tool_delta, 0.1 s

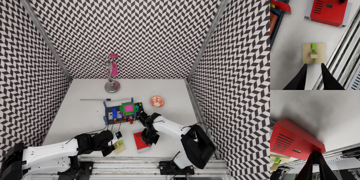R 77 837 239, -12 96 -24, 86 -2 -51, 16. L -144 821 222, 39 89 23, 50 1 -87, 35. Camera 880, -1 77 63, 100 1 0

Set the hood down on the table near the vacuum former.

R502497503502501500487 L513500515500505499501
